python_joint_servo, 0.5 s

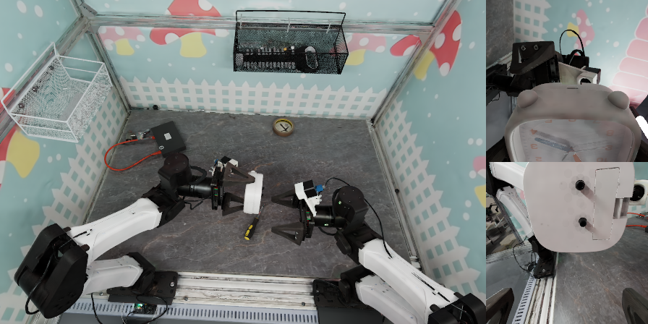R joints 24 51 17 27 -66 9, 154 -72 229, 2 100 -6, 96 -3 -28, 94. L joints -34 68 34 33 61 -101, 183 9 285, -8 -100 0, 22 -2 97, 92. Camera -130 19 875, 57 1 -82, 5 -100 2
right.servo_j([0.411, 0.887, 0.292, 0.467, -1.150, 0.161])
right.gripper.move(0.094)
left.servo_j([-0.595, 1.186, 0.594, 0.574, 1.066, -1.769])
left.gripper.move(0.092)

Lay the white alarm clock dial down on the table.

right.servo_j([0.413, 0.903, 0.301, 0.592, -1.097, 0.220])
left.servo_j([-0.595, 1.188, 0.595, 0.593, 1.055, -1.772])
left.gripper.move(0.052)
